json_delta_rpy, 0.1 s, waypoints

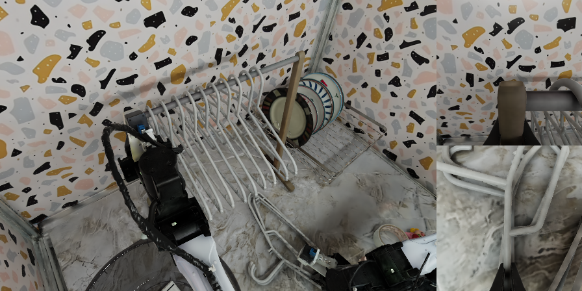R 172 -20 33, 44 19 -88, 42 -91 1, 6. L 568 250 416, 100 -7 -1, -7 -100 -1, 17. Camera 134 338 870, 52 -37 -77, -56 -83 1

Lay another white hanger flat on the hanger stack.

{"right": {"position": {"x": -0.8, "y": -2.5, "z": -2.6}, "rotation": {"roll": -0.4, "pitch": -0.6, "yaw": -0.3}, "grip": 0.00}, "left": {"position": {"x": 0.9, "y": -0.3, "z": 0.0}, "rotation": {"roll": -0.6, "pitch": 0.5, "yaw": 0.0}, "grip": 0.00}}
